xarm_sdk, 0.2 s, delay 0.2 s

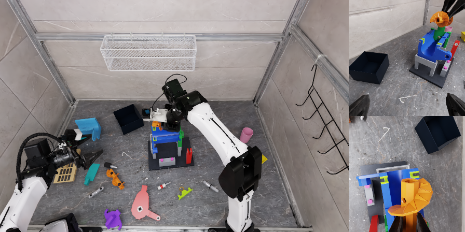R 372 -30 244, 29 41 -86, 95 -3 31, 17. L 288 247 217, 65 -72 -24, -74 -67 0, 94. Camera -115 -77 873, 65 1 -76, 1 -100 0
right.set_servo_cartesian([371.6, -30.2, 243.9, 160.4, -23.7, 96.5])
right.set_gripper_position(157)
left.set_servo_cartesian([287.7, 247.4, 217.3, 179.1, -76.0, -47.0])
left.set_gripper_position(850)

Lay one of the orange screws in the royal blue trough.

right.set_servo_cartesian([377.2, -25.9, 216.6, 163.0, -17.6, 99.5])
right.set_gripper_position(0)
left.set_servo_cartesian([287.6, 247.2, 217.2, 179.0, -76.0, -47.0])
